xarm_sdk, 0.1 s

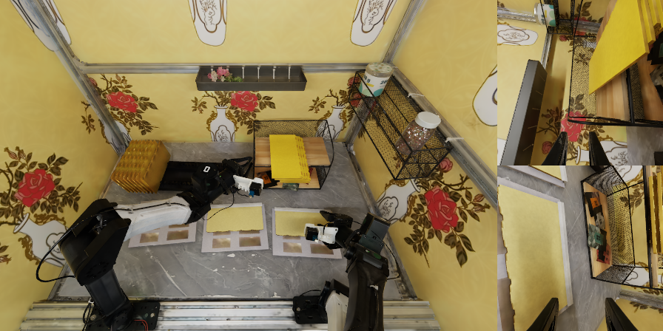R 240 -324 120, 79 31 -54, 60 -15 79, 43. L 403 -83 238, 70 -71 -6, -13 -4 -99, 19. Camera -76 -70 799, 64 -1 -77, -3 -100 -1
right.set_servo_cartesian([240.5, -324.2, 119.9, 124.2, -17.5, 99.9])
right.set_gripper_position(418)
left.set_servo_cartesian([402.9, -82.8, 238.3, -93.4, -6.9, -134.9])
left.set_gripper_position(184)

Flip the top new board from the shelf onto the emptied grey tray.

right.set_servo_cartesian([240.5, -324.0, 119.9, 124.1, -17.6, 100.0])
right.set_gripper_position(429)
left.set_servo_cartesian([401.5, -103.7, 248.9, -91.6, -3.0, -138.5])
left.set_gripper_position(195)
